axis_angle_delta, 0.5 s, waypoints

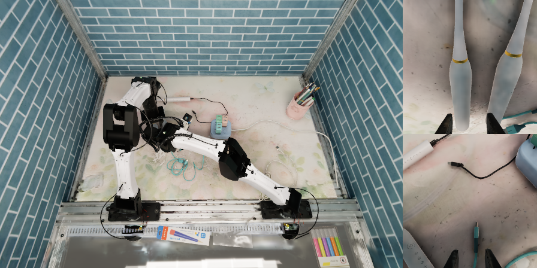R 334 117 66, 67 -26 -70, -51 -84 -17, 26. L 376 241 57, -17 -6 -98, 27 -96 2, 34. Camera -157 50 930, 49 -2 -87, -2 -100 1

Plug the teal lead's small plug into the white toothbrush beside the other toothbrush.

right position: -0.2 0.0 -2.2; rotation: -0.75 0.66 -0.05 2.0; gripper: 2.7
left position: -0.7 0.5 -0.4; rotation: 0.55 -0.15 -0.82 1.5; gripper: 3.4
